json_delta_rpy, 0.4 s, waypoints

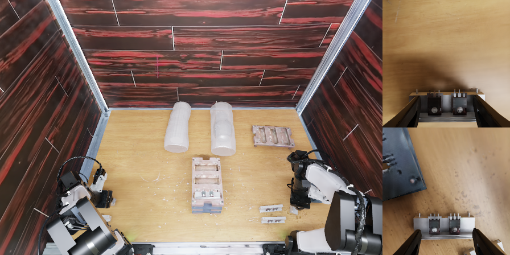R 184 -382 47, -13 -27 -96, -94 34 3, 62. L 202 435 24, 33 -2 -95, -6 -100 1, 61. Camera -111 57 890, 63 0 -78, 0 -100 -1

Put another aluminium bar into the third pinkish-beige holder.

{"right": {"position": {"x": 2.0, "y": -4.9, "z": 0.6}, "rotation": {"roll": -2.1, "pitch": 0.0, "yaw": -0.5}}, "left": {"position": {"x": 0.2, "y": 0.0, "z": 0.2}, "grip": 0.70}}
